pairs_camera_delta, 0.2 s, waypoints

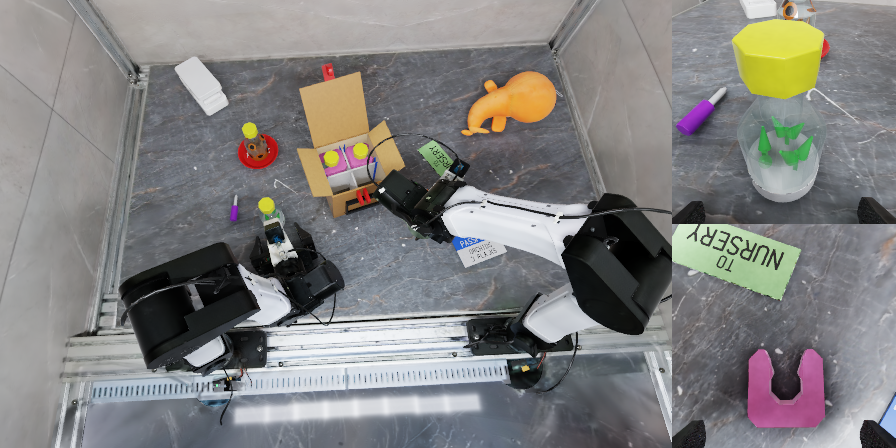R 212 -36 804, 33 -18 93, 82 54 -19, 88. L -127 25 813, -32 -71 63, 94 -33 11, 82. Camera 804, -2 -34 -94

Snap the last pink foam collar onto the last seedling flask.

R: position x=+0 y=-1 z=+7 rotation rx=+0.0 ry=-0.2 rz=-0.5 | L: position x=-1 y=-1 z=+0 rotation rx=+0.3 ry=-0.1 rz=-0.1 grip=+1
